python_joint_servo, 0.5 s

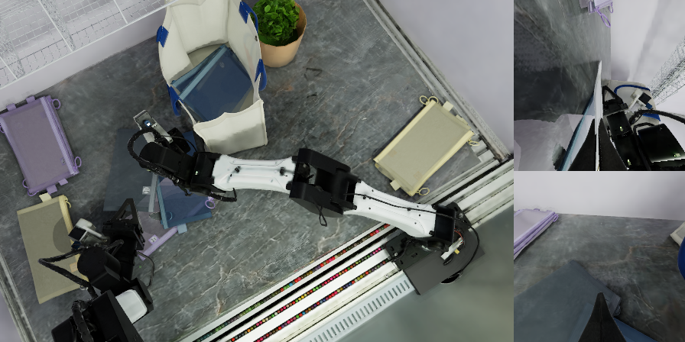R joints 47 156 125 -5 31 23, 530 130 29, 85 14 -50, 14 -99 -4, 0. L joints 5 108 24 63 32 -77, 396 247 56, 82 -47 -32, 28 -15 95, 3. Camera 102 87 1010, 22 -13 -97, -51 -86 0
right.servo_j([0.818, 2.719, 2.187, -0.096, 0.540, 0.404])
right.gripper.move(0.000)
left.servo_j([0.089, 1.891, 0.423, 1.096, 0.567, -1.351])
left.gripper.move(0.003)

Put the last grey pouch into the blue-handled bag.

right.servo_j([0.936, 2.328, 1.728, -0.091, 0.664, 0.447])
left.servo_j([0.103, 1.735, 0.393, 1.157, 0.611, -1.458])
left.gripper.move(0.000)
